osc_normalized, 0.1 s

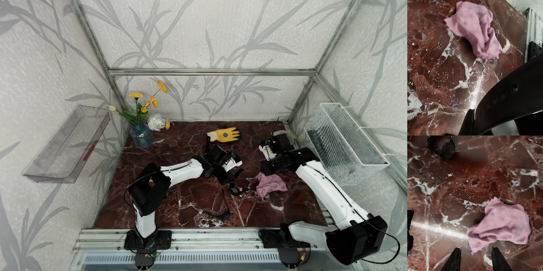R 258 -230 186, 34 9 -93, 27 -96 0, 32. L 236 -87 109, -9 -74 -66, -85 -30 44, 3. Camera -121 63 880, 64 -1 -77, -1 -100 0

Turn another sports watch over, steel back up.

[0.000, 0.000, 0.000, 0.000, 0.000, 0.000, 0.30, 0.015, -0.025, 0.003, -0.046, -0.095, -0.051, 1.00]
